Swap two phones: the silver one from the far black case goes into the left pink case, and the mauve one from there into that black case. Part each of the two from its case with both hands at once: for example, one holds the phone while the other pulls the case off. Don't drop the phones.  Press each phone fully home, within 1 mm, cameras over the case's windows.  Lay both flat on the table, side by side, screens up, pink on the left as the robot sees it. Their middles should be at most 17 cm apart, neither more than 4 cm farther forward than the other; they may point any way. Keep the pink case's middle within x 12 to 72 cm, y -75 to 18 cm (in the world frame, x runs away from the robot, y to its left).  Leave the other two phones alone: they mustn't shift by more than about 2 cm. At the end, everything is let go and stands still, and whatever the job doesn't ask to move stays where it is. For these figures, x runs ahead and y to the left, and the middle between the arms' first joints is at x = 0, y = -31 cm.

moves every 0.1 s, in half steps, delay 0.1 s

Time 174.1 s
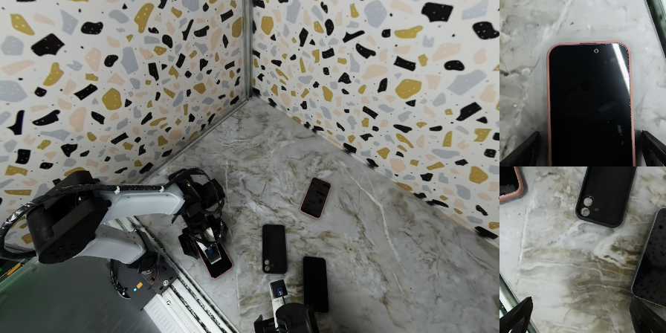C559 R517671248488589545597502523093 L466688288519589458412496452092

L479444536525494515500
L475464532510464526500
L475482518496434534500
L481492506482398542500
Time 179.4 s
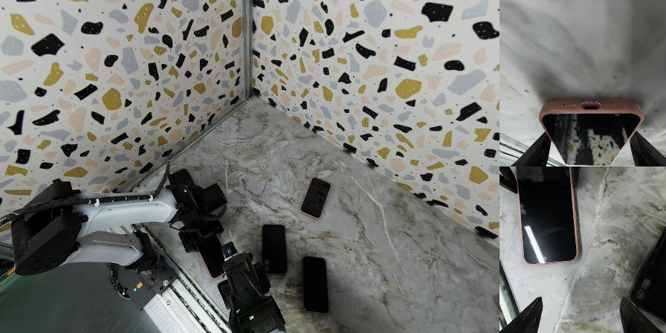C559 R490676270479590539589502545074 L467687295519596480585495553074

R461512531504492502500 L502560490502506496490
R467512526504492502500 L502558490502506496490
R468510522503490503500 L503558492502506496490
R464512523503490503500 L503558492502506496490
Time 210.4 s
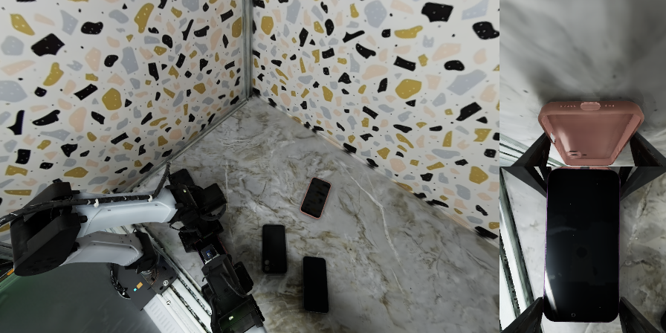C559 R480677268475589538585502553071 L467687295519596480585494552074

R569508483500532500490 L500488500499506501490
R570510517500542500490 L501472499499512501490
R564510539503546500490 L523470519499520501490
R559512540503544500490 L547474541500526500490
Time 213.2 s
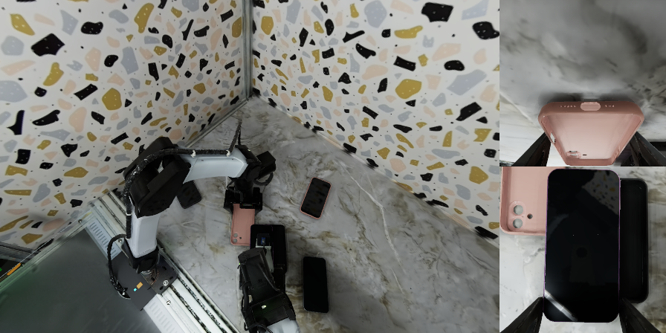C559 R506679276500589545600502497071 L496687319503596472600495495074

L498502504
L498502504
L498502504
L498502504
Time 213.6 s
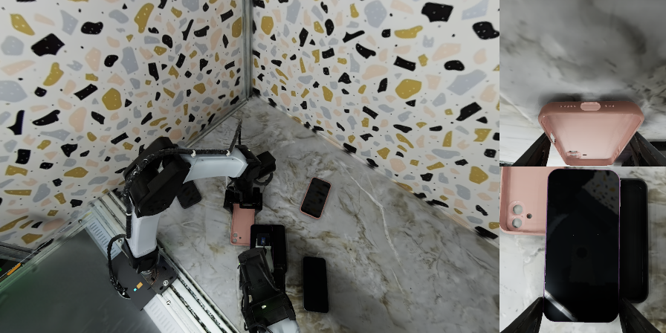C559 R506679276500589545600502497071 L496687319503596472600495494074

L498502504
L498502504
L498502504
L498502504
R513502499 L498502504501498501520
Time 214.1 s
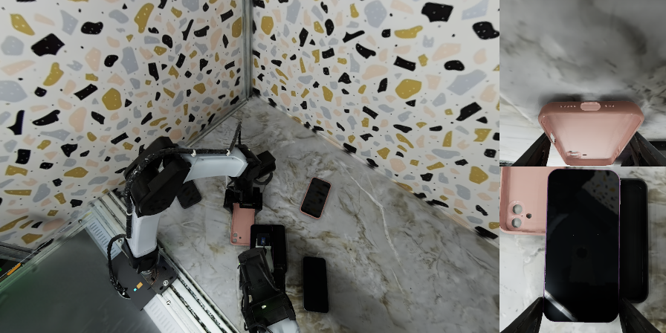C559 R506679276500589545600502497071 L496687319503596471600495494074

R525502501 L500502503501498501520
R538504500 L500500503501500501515
R542504499501496501490 L506494497
R537506493 L507492496
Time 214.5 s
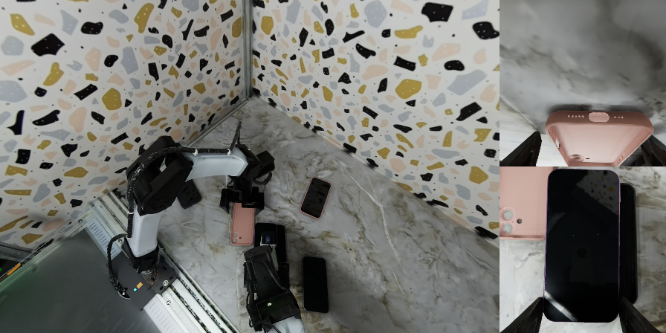C559 R511679277501589546600501495071 L495689320501596472600497495092

R529506490500492503490 L509492495
R519500491500492503490 L509484497
R513496493503494503490 L506476497
R509494492503494503490 L503460497
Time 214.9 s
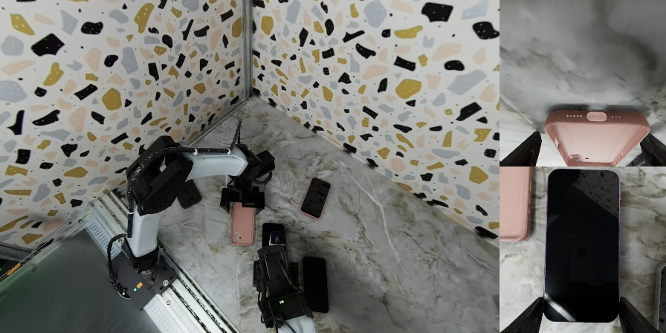C559 R516680278501589545600501496071 L495688320502596472600496495092

R505496490 L499450493
R503496489 L497448491
R500498489 L495452491501500499460
R499502487 L493460490503500500460
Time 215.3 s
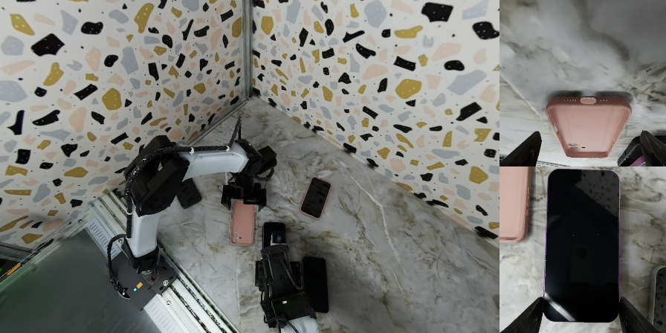C559 R517680278501589546600501497071 L496684321503596473600496495083

R499504487 L493464490506500500460
R499506487 L495466491508500500477
R500508489 L496472493508500500487
R499510490 L495478494
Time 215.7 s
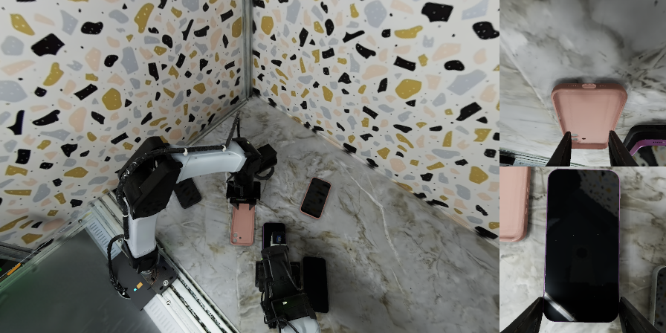C559 R517681278500589546600501498071 L496680321503597475600496495032

R500512489 L495486494
R500514489 L493488493
R499518487 L493488493
R499520487 L493488493
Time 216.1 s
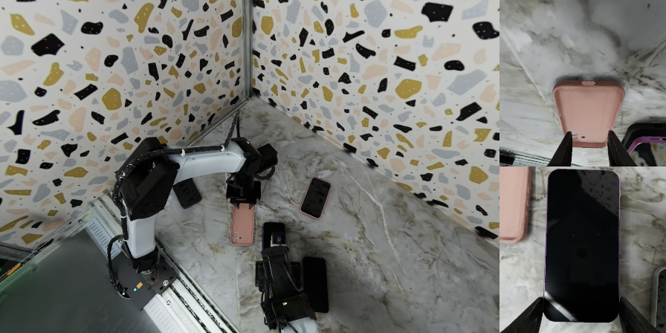C559 R517681278500588547600501498071 L496679321503597477600496496031

R500522486 L495490494
R500524486 L495494494
R500524486494498503490 L496500496
R500522486494498503490 L497502497
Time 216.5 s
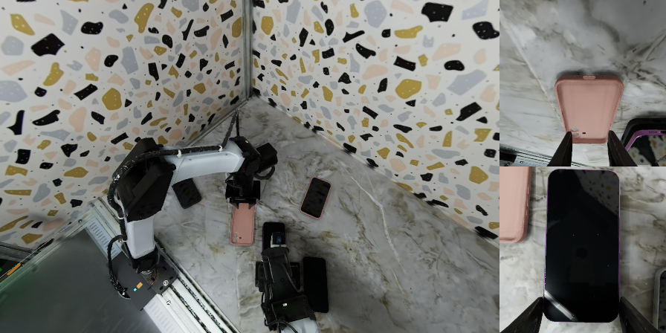C559 R517681278500588548600501498071 L496677320503597478600495495031

R500522486494498503490 L497504497
R500522486494498503490 L499504499
R500522486494498503490
R502522485494498503490
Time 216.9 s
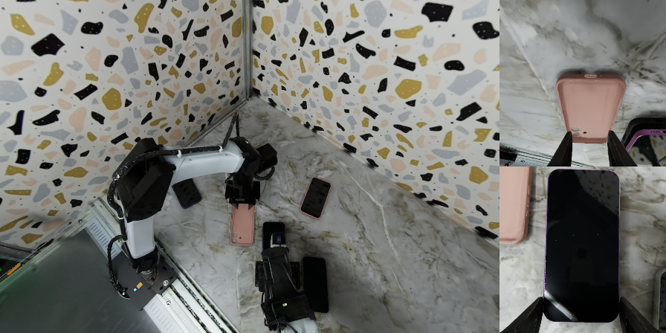C559 R517682278500588548600502498071 L496677320503597477600496495031

R500520486493498501490
R499512490
R499504496
R499504496
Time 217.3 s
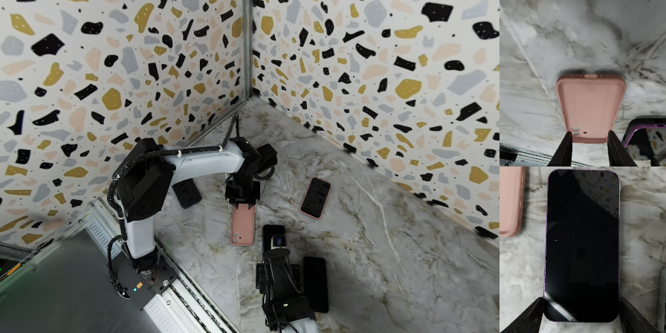C559 R517684277499588547600502498071 L495678320503597477600496495031

R499504496
R500502497
R502502496
R502504496
R502502496
R500502497
R500502497
R500502497
R500502497500500500523
R500502497500500500523
R500502497500500500516
R500502497
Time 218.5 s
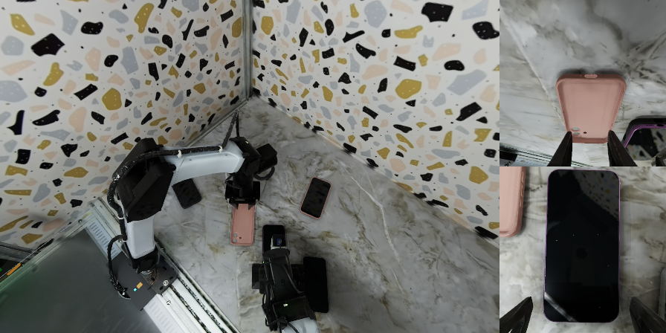C559 R517684277499588547600502498093 L495678320503597477600496495031

R500502497
R500502497
R500492497
R500484497
R516462485500502500500
R535440473
R535438476504504502500
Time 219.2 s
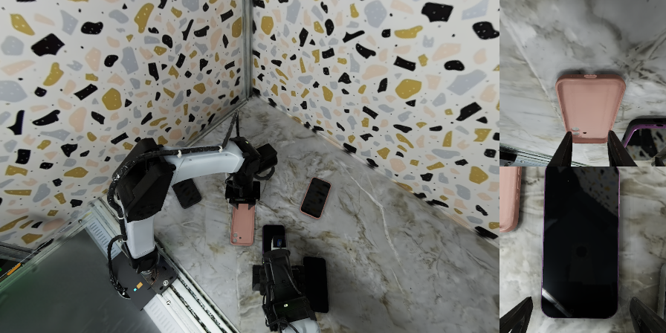C559 R518683275499589545600502498093 L496678320503597477600496495031

R547454465504506502500
R554484450
R562500440497504500500
R564494443501504501500 L520500481
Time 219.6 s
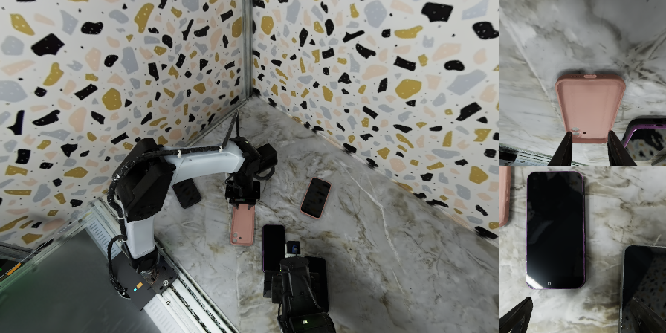C559 R527678270501589546600502494093 L496678320503597477600496495031

R561488451507504502500 L541502462503500500500
R555486457507502502500 L555500451
R555492459508502500500 L567498451506496497500
R555498462510500502500 L574494456507492496500
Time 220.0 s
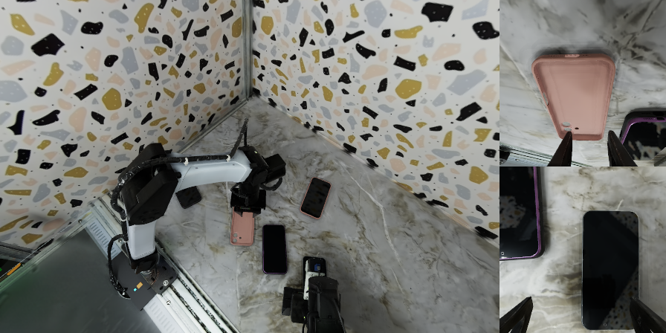C559 R538679260503589545599503489093 L500679313500597478600498492031

R549502465510500502500 L569492463507490496500
R527494485508496500500 L568494458507492496500
R507486504508494500500 L562496458507492496500
R497482514510494499500 L559496461506492497500
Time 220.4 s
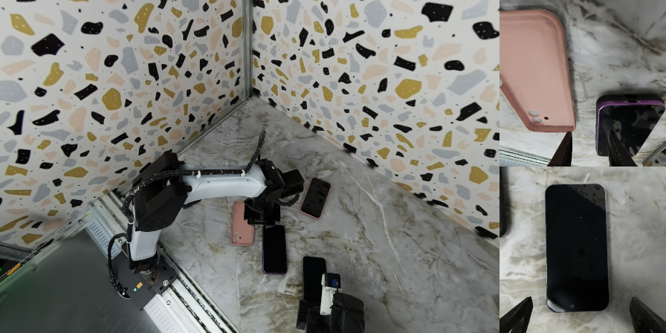C559 R546681253504589545599503486093 L510679304501598480600497493031

R495484513508496500500 L545496475506492497500
R497484511508496500500 L533498480506492497500
R497484511508498500500 L520498481504492499500
R498486510507498502500 L519500479503494497500
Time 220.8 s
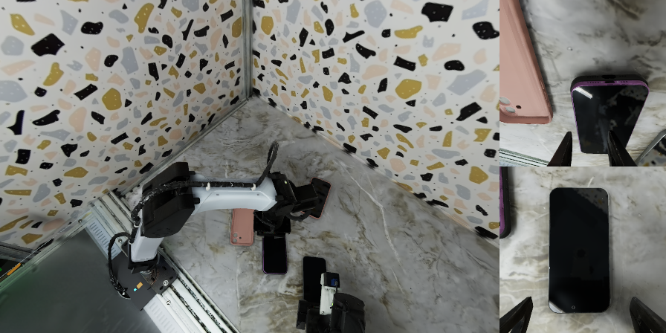C559 R546680254503588547599503488093 L516680297501598482600498494031

R498490507 L518502481
R498496504 L518502484
L515502486
L512504489
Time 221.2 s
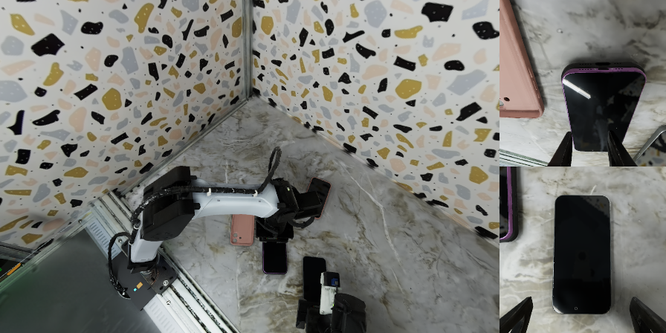C559 R545679254502587548599504489093 L518680294502599483600497495031

L512504486
L512504486
L510504490
L507502496
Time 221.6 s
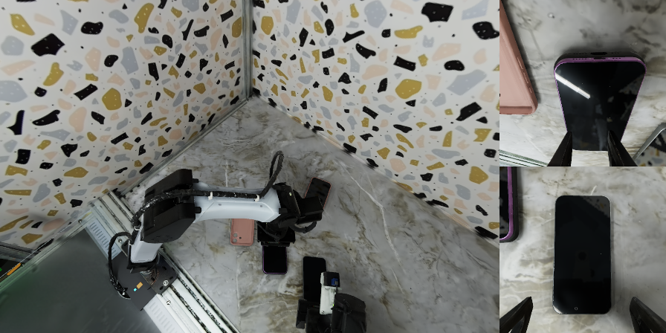C559 R545679254502587549599504489093 L519680291502599483600497496031

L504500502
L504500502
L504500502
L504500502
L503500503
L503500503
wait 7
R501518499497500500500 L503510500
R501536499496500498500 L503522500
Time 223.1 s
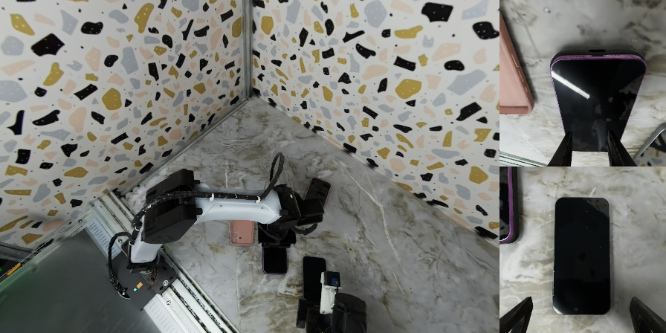C559 R545679255502587549599504489093 L519681291503599483600497496031

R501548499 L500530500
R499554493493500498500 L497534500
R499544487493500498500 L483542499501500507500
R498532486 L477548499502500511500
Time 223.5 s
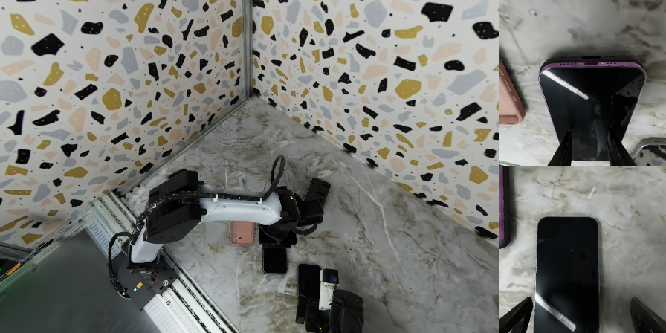C559 R546683256502587549599504489093 L520684291504599484600496496031

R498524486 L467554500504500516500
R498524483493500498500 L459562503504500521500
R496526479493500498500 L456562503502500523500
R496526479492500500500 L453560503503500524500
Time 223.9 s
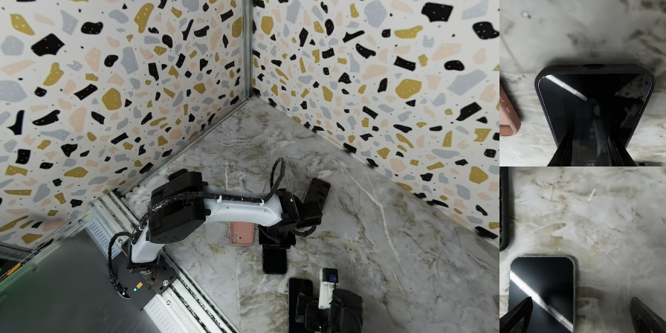C559 R546683257502587550599504489093 L520687291503599484600496496031

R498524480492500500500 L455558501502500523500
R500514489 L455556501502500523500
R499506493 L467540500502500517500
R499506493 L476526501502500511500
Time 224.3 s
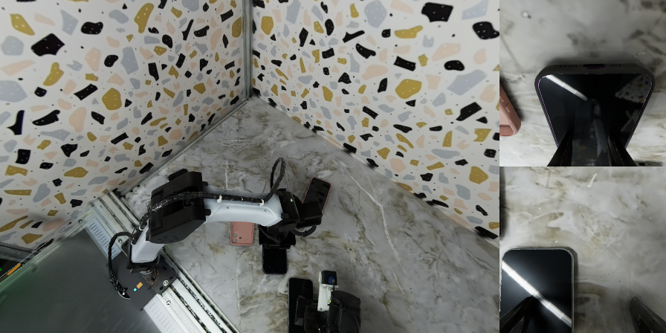C559 R546685256502588548599504488093 L520687291503599484600496496031

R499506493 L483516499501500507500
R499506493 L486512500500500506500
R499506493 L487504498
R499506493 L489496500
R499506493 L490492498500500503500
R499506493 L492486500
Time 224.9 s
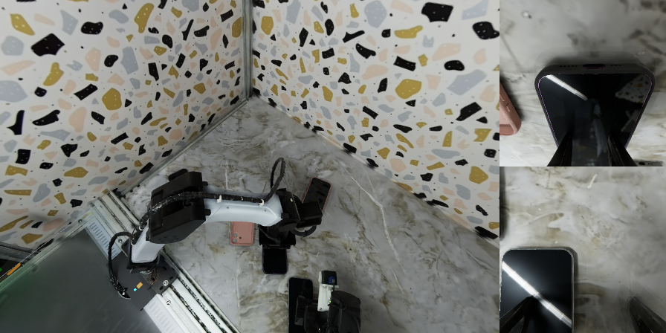C559 R546685256502588548599504488093 L520686291503599484600497496031

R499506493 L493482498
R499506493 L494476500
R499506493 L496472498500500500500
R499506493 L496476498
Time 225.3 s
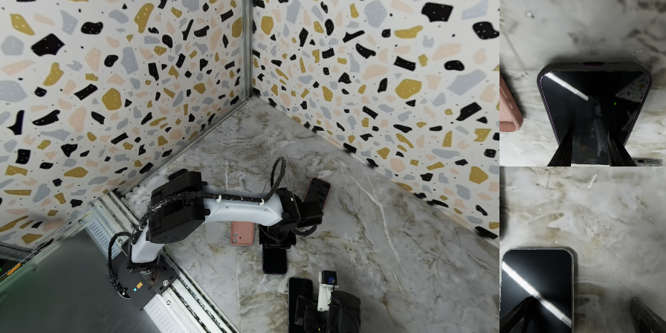C559 R546685256502588548599504488093 L520685291503599484600497496031

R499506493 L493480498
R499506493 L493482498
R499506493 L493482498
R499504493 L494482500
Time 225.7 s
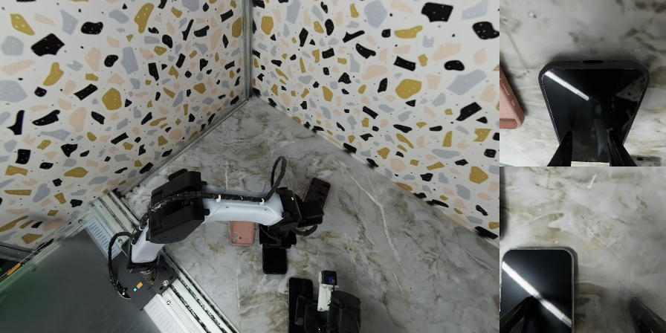C559 R546685256502588548599504488093 L520685291502599484600497496031

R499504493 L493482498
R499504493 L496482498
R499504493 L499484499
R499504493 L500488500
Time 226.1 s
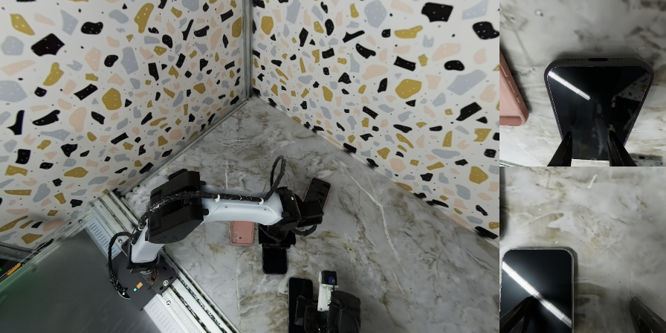C559 R546685256502588548599504488093 L519684291502599484600498496031

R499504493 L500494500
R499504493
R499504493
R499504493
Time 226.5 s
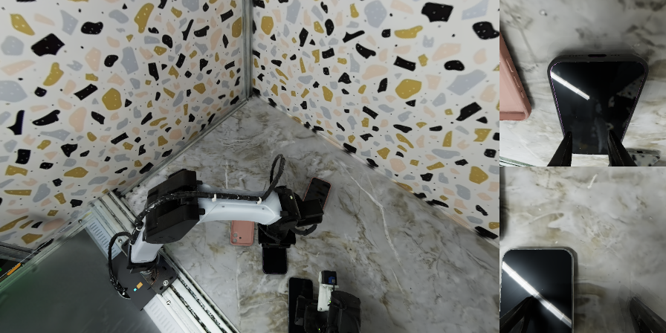C559 R546685256502588548599504488093 L519683291502599484600497496031

R499492493 L503484524
R499480493 L503466550
R500472497 L504458557
R493464496 L496470575
R490456498506500497500 L487486580500504506500
